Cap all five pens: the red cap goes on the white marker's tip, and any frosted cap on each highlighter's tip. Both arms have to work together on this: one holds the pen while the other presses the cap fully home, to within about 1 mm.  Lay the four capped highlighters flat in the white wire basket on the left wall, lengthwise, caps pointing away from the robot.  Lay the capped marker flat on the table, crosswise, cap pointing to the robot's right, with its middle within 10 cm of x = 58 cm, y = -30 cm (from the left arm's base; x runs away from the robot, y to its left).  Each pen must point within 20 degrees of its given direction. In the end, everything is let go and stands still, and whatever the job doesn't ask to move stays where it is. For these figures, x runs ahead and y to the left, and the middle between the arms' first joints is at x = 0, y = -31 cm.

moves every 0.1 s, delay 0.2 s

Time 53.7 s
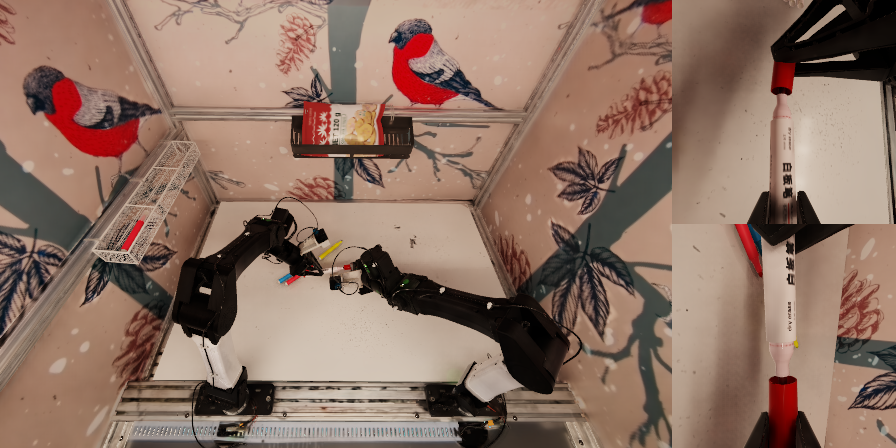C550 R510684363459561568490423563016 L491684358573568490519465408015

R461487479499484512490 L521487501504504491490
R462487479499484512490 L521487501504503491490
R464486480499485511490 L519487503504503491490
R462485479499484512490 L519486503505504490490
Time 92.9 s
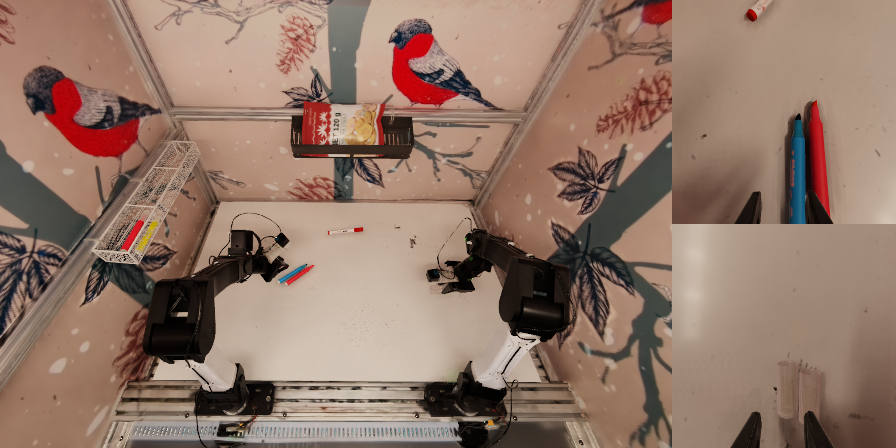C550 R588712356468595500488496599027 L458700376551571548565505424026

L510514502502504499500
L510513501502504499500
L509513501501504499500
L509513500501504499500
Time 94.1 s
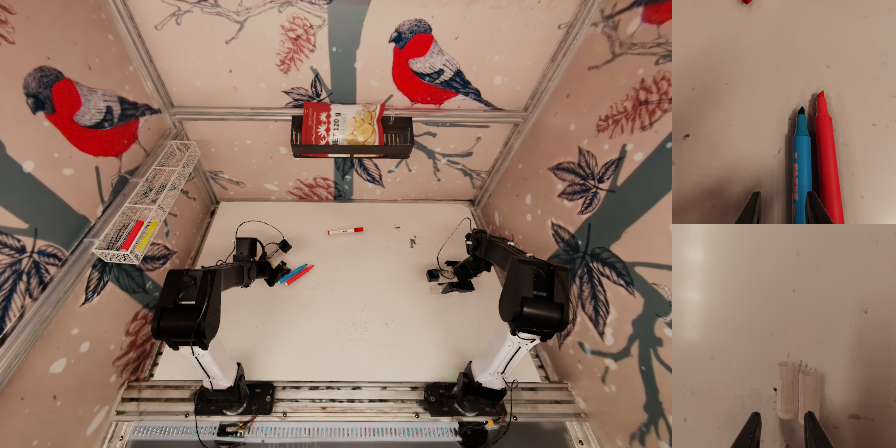C550 R587712356468595500488496599027 L459708377551570549564507424026

L505502499
L502500500
hold
hold
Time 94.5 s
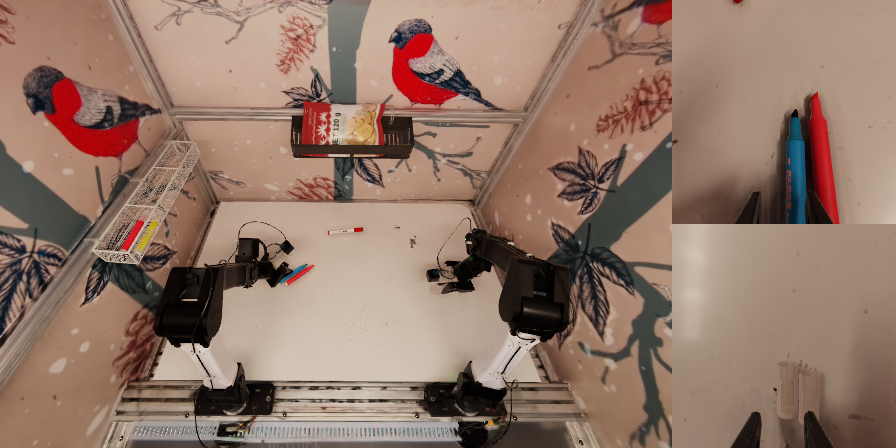C550 R587712356468595500488496599027 L461709377553570548563506422026

hold
hold
R500502500 L500503500
R499504500499500501500 L500505499498500500500
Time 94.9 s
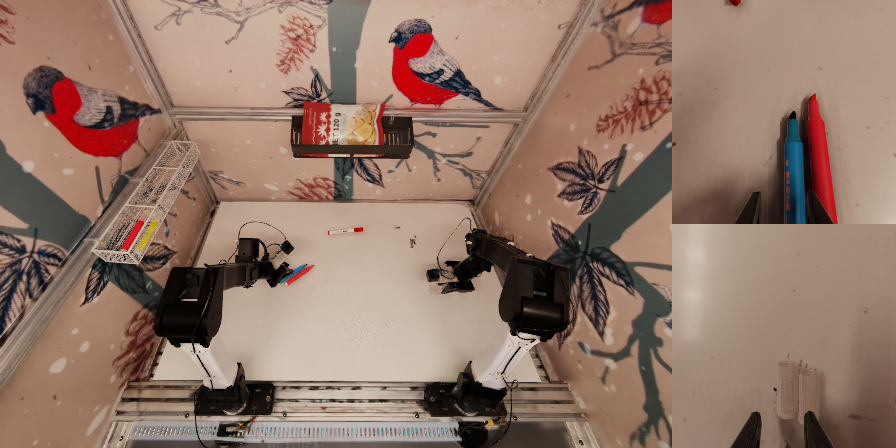C550 R587712356468595500488496599027 L461709377553570548562506422026

R499508498497500501500 L500509498
R499511497496500501500 L500511496496500500500
R499508498 L500508497
R499506498498500501500 L500507497
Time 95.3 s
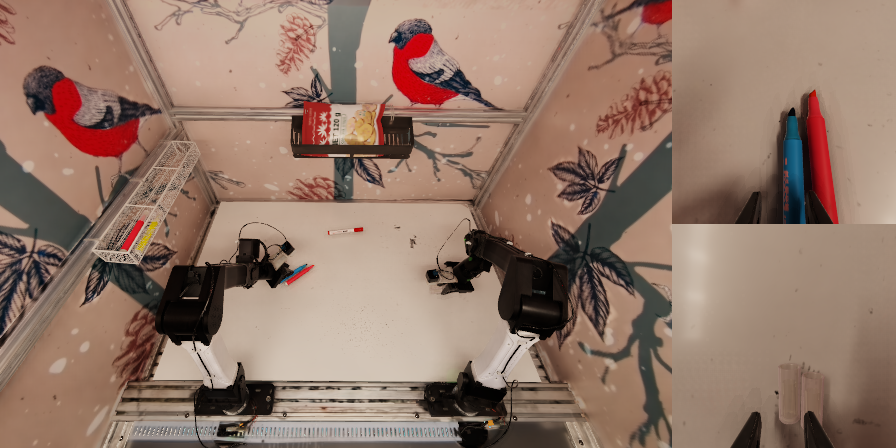C550 R587714355467594498488498599027 L461711377553571547562505422026

R499505498498500501500 L500507497497500500500
R499506498 L500507497
R499507497498500501509 L500509497497500500509
R499508497497500501509 L500508497497500500509
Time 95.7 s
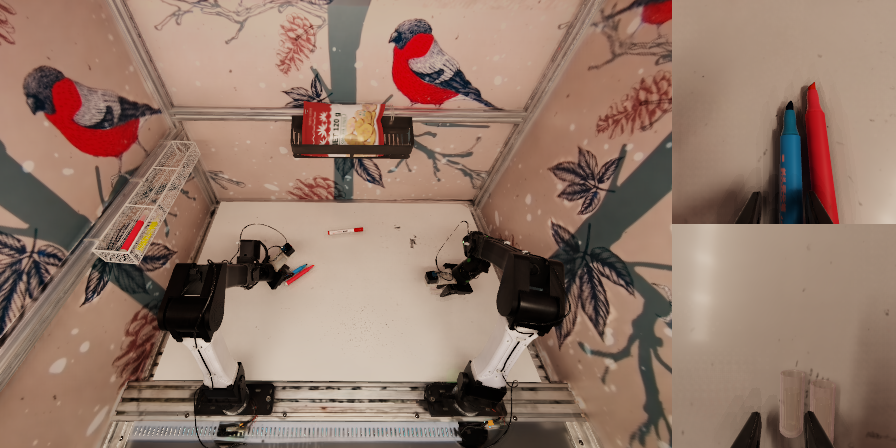C550 R587716354467594495488501599027 L461713376553572545562503422026

R499508496497500501505 L500508497497500500505
R499506497 L500505498
R499503498 L500502499
R499503498 L500502498
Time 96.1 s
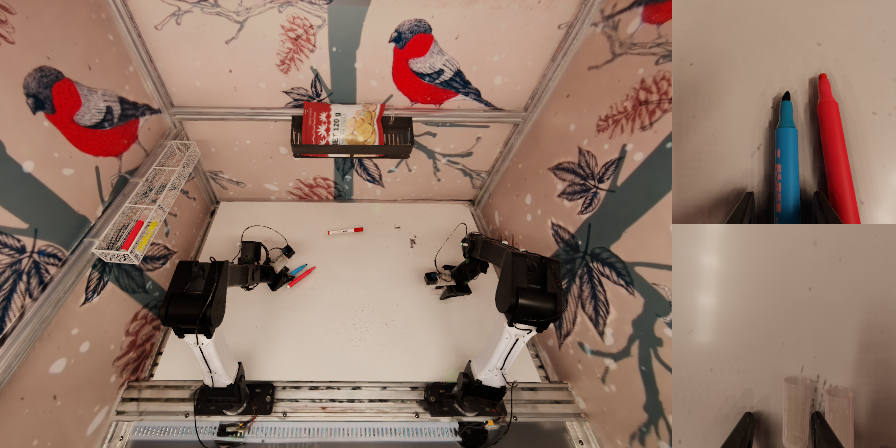C550 R587718354466594493488503599035 L461716375553573543562501421034

R499503498 L500502498
R499503498 L500502498
R499503498 L500502498
R499503498 L500502498
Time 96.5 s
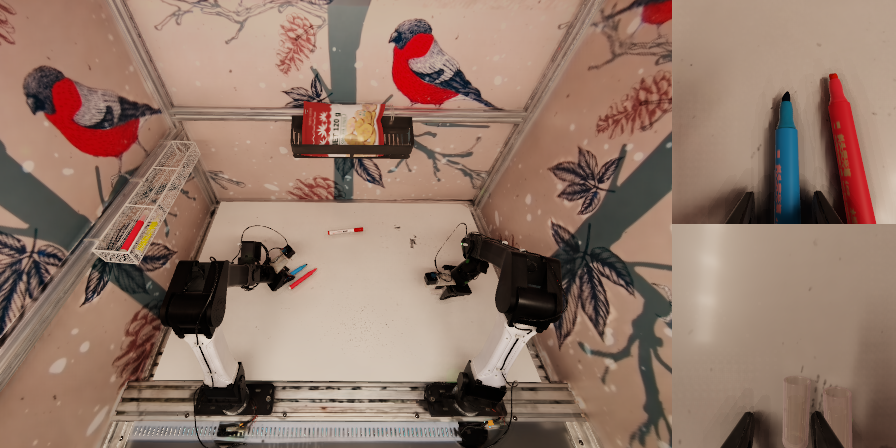C550 R587718354466594493488503599035 L461716375554573543562501421034

R499503498 L500502498
R499503498 L500502498
R499503498 L500502498
R499503498 L500502498
R499503498 L500502499
R499503498 L500502498
R499503498 L500502498
R499503498 L500502499
R499503498 L500502499
R499503498 L500502499
R499503498 L499502499
R499502498499500500465 L499501499499499500466
R499502499500500500465 L499501499499499500466
R500501497499500500485 L499500499499499500486
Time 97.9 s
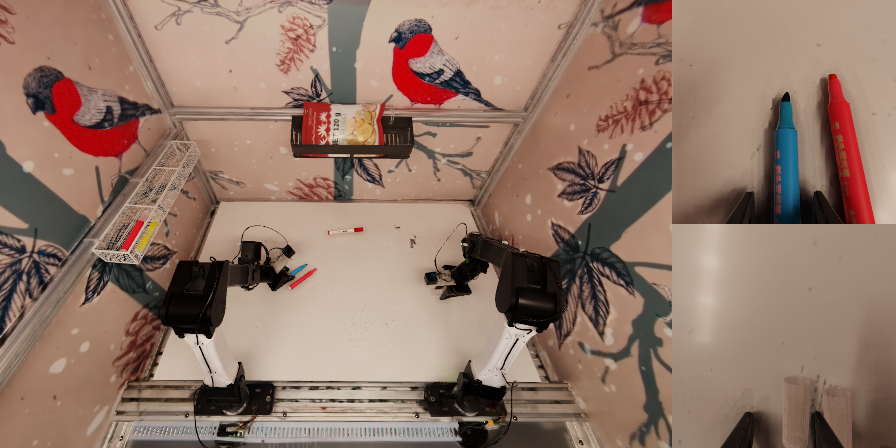C550 R587718354466594493488503599025 L461716375554573543562501421025

R500500497499500500487 L499499499500499500487
R500499497499500500487 L499499500500499500487
R500499497500500500487 L499498500500499500487
R501490500503500499490 L499489502503499500490
R501481502506500499490 L499479504506499500490
R501464507513500497490 L500461507512499500490
R501447512520500496490 L500443511518499501490
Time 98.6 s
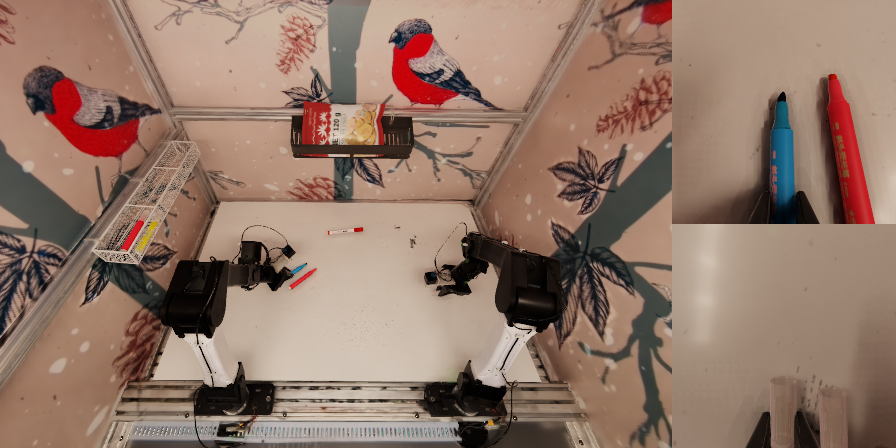C550 R587718354466594493488503599014 L461716375554573543562500421014

R488439514525500496490 L504437510519501500490
R476443513526500498490 L507442507515503500490
R464461508522501500490 L508459500506504499490
R459474507519502503490 L508469499501506498490
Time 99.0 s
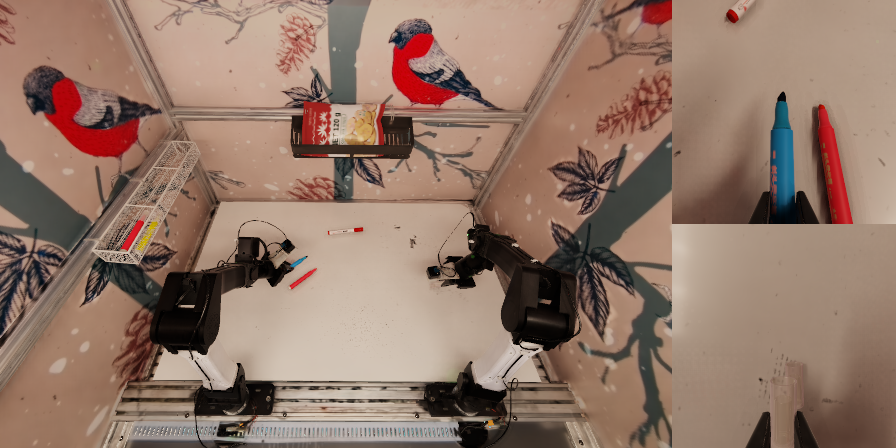C550 R586705359470595511486485598014 L463704376555568549561508421014

R458480508517504504490 L508470500499507497490
R472483510514504504490 L507472501502506497490
R472481513515505504490 L510475497500508497490
R469480514517505505490 L513477493498509497490
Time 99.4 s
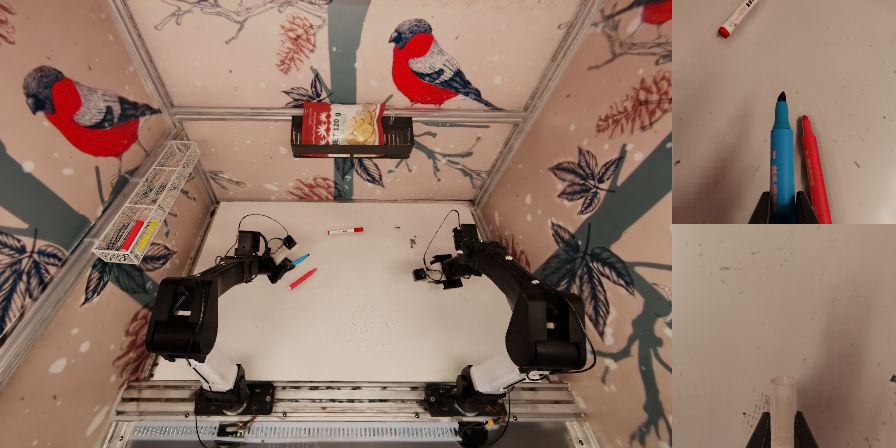C550 R572699358469592522483471594014 L465698375557569544558504419014

R460479512519505505490 L516473493497511496490
R471479512516505504490 L512477496499508496490
R473477516517506504490 L512481492497508496490
R471477518518507504490 L514485488495509496490
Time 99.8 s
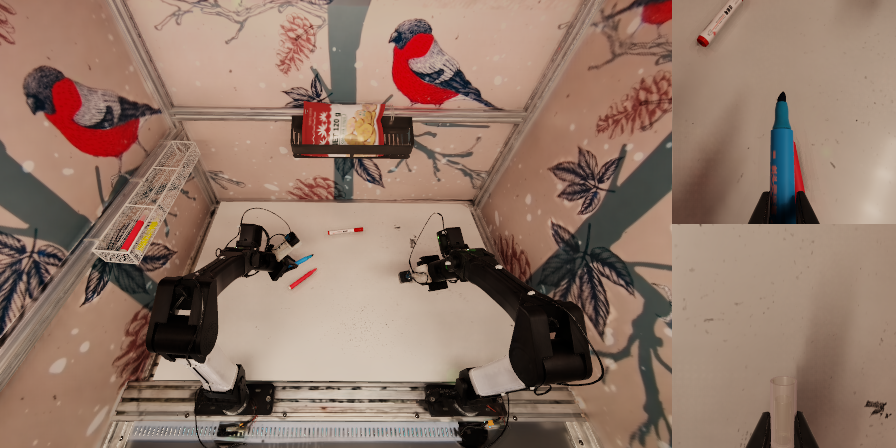C550 R560697358465589530483462591014 L468694372561571536552498415014

R463476515520506505490 L517482488494511495490
R472477514518505505490 L514482493497509496490
R474474518519506505490 L513482491496509495490
R471472520520507506490 L515482488494509495490
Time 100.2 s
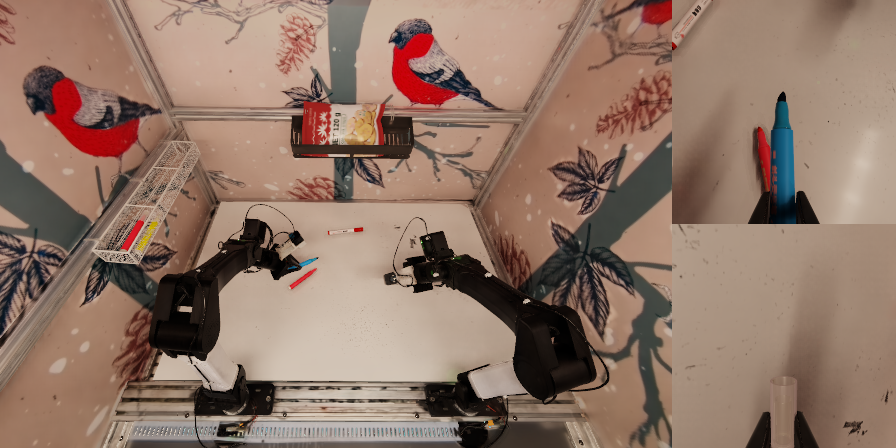C550 R551696359464586537484455588014 L472693369564572526547491412014

R461470518522506507490 L518481487493511494490
R471472516519506507490 L514483490496509495490
R473471519519507507490 L514483488495509495490
R470469521520507508490 L514482486493509494490
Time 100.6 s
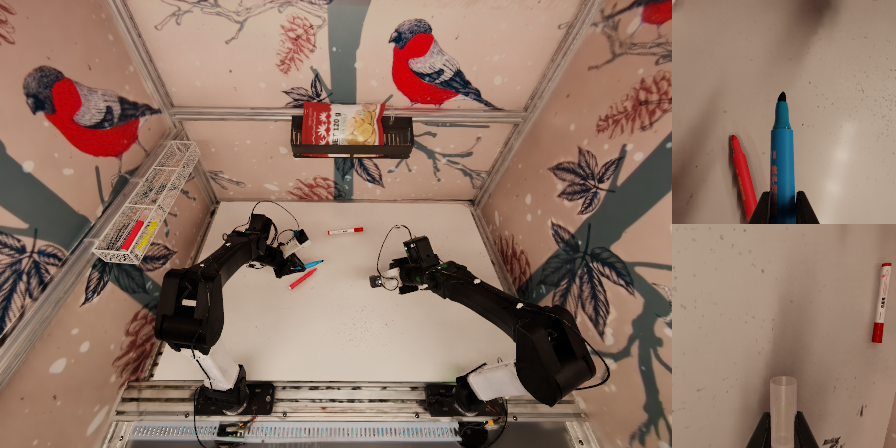C550 R538694360463580547484445582014 L476690366567573513538481410014

R463469519521506508490 L517480487493510494490
R470474517518505508490 L514482489495508494490
R476476517515506508490 L515485491496506495490
R481476517514507507490 L515487494498505495490
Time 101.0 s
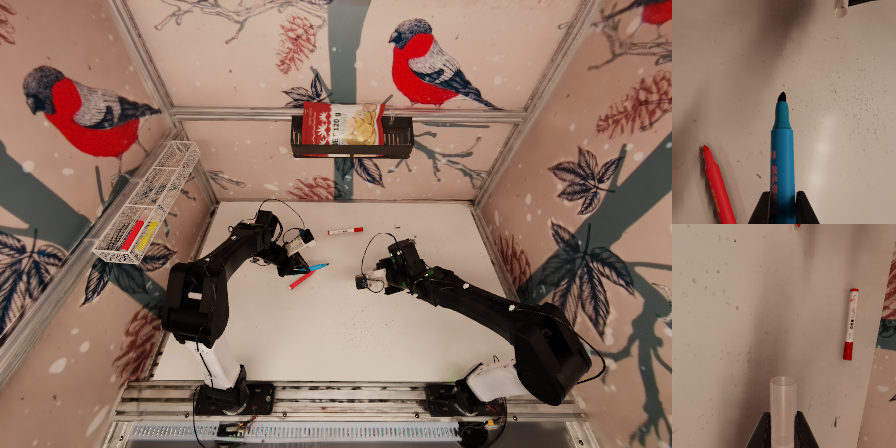C550 R528691361461573555485435575014 L480688362569572502531472409014

R479477514512506507490 L517487498499504495490
R480475513512505507490 L516487500500503495490
R483472515512506508490 L513487502500502495490
R484469517512506509490 L511487502501501496490
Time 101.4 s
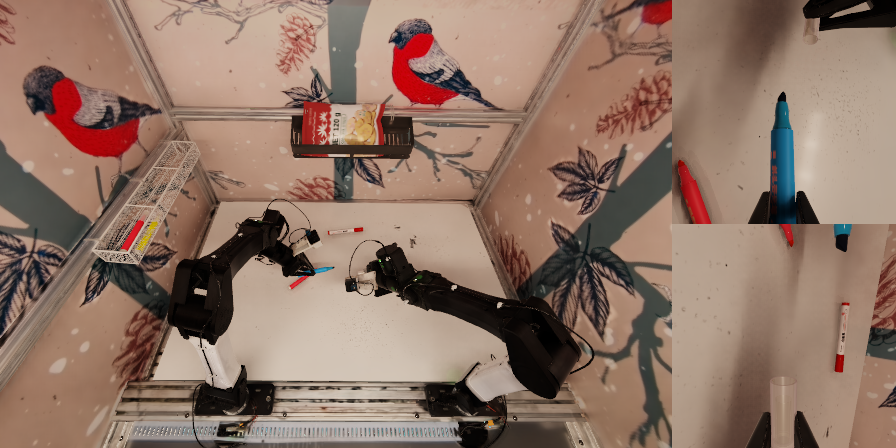C550 R522692362461571559485432572014 L484687360570572495526468409014

R484468517512505509490 L509487503501500496490
R484468517511505509490 L509488502501500496490
R484468516511504509490 L509488503501500496490
R485468516511504510490 L509488503501500496490
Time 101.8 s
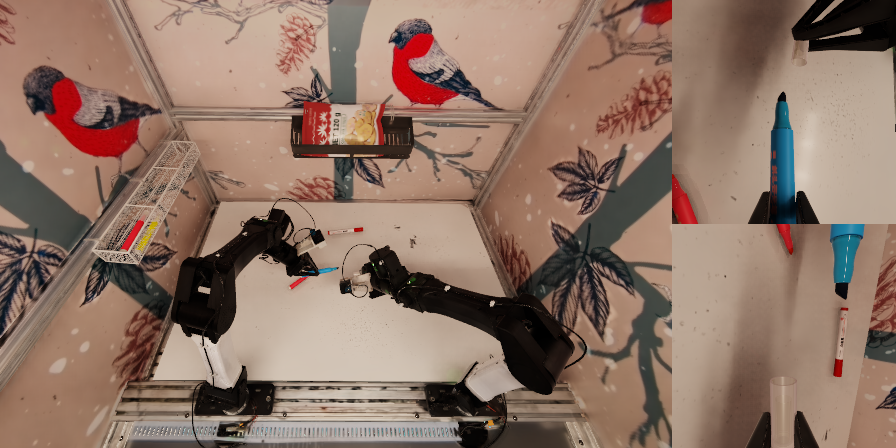C550 R518692361462570561485431571014 L488686359570571492524466409014

R488469516510504509490 L507488504501500496490
R490469516510504509490 L505488504502500495490
R491469515510504509490 L503489504502500495490
R492469515510504509490 L503489503502500496490
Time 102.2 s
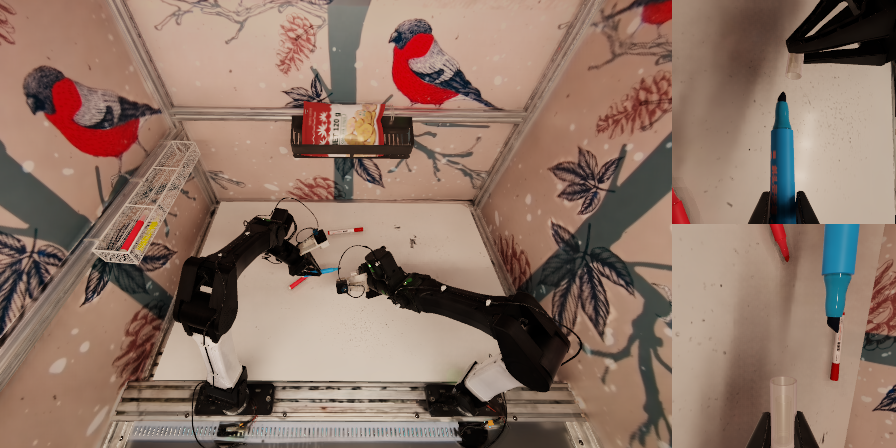C550 R516692362462569561486430570014 L489686359570571491524465409014

R492470514509504509490 L503489503502500496490
R493470515509504509490 L503489503502500496490
R493472513508503508490 L502490503502500496490
R495477510507502507490 L501492502502500497490
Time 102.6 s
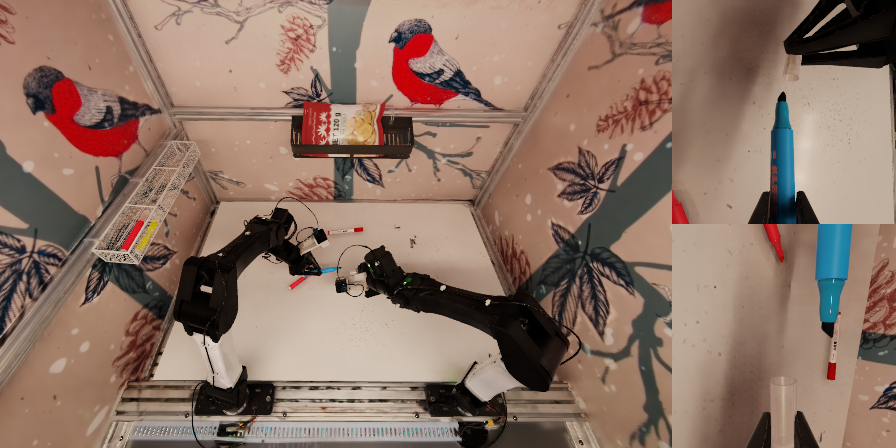C550 R516691362462568563487429569014 L490686360571570491523465409014

R497483506505501505490 L501494502
R499488503503500503490 L501496501
R500492501 L500497501
R501497500 L499498501
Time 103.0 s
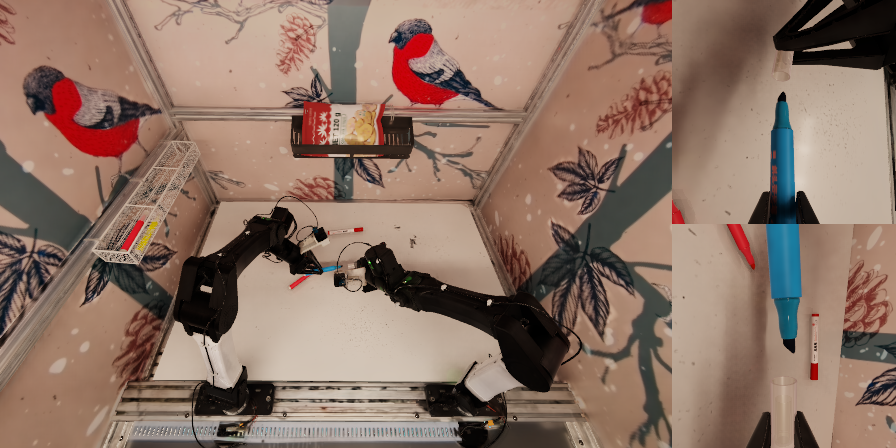C550 R514686365460562567493424565014 L491684360572568491522465409014

L499498501
L499498500
L500498500
L499498500
